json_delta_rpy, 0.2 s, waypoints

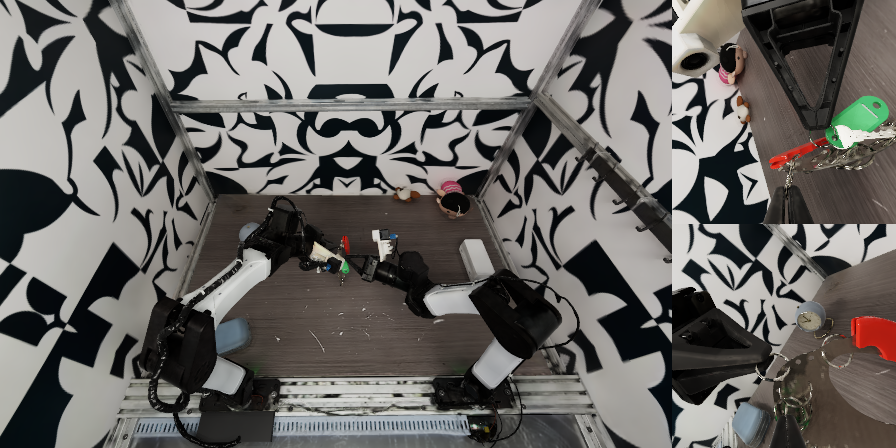R 317 14 183, 47 88 -7, 54 -35 -77, 1. L 343 66 211, 38 -73 -56, -52 33 -79, 1. Camera -116 62 885, 62 -1 -78, -1 -100 1

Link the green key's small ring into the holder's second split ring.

{"right": {"position": {"x": 5.6, "y": -0.9, "z": 16.4}, "rotation": {"roll": 3.3, "pitch": -2.9, "yaw": -2.0}, "grip": 0.00}, "left": {"position": {"x": -2.4, "y": -0.8, "z": 1.2}, "rotation": {"roll": 0.0, "pitch": 1.6, "yaw": -1.1}, "grip": 0.00}}
